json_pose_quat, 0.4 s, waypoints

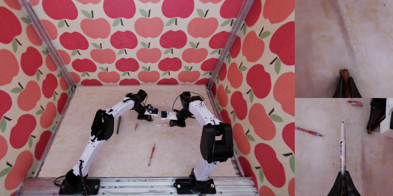R 310 -200 112, -2 45 -89, 100 0 -2, 9. L 408 -72 14, -15 -55 -82, -96 27 0, 13. Camera -117 -56 886, 64 0 -77, -1 -100 -1
{"right": {"position": [0.310, -0.200, 0.112], "rotation": [0.170, -0.691, -0.685, -0.157], "gripper": 0.009}, "left": {"position": [0.408, -0.072, 0.014], "rotation": [0.239, 0.577, -0.760, 0.181], "gripper": 0.013}}

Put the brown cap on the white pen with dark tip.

{"right": {"gripper": 0.000}, "left": {"position": [0.405, -0.070, 0.069], "rotation": [0.241, 0.578, -0.759, 0.176], "gripper": 0.000}}
